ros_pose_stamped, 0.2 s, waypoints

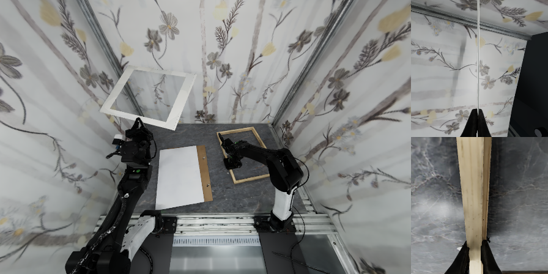R 311 -116 23, -1 0 -100, 19 -98 0, 14. L 354 351 420, 92 29 28, -32 12 94, 2. Camera -55 61 802, 63 -1 -77, -1 -100 1
right_pose: {position: {x: 0.3107, y: -0.1163, z: 0.0232}, orientation: {x: 0.995, y: 0.097, z: -0.005, w: 0.001}}
right_gripper: {position: 0.0141}
left_pose: {position: {x: 0.3535, y: 0.3513, z: 0.4196}, orientation: {x: 0.300, y: 0.521, z: 0.590, w: 0.539}}
left_gripper: {position: 0.0020}

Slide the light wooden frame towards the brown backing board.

right_pose: {position: {x: 0.2866, y: -0.0849, z: 0.0232}, orientation: {x: 0.998, y: 0.067, z: -0.005, w: 0.001}}
right_gripper: {position: 0.0000}
left_pose: {position: {x: 0.3535, y: 0.3511, z: 0.4197}, orientation: {x: 0.299, y: 0.520, z: 0.590, w: 0.540}}
left_gripper: {position: 0.0000}
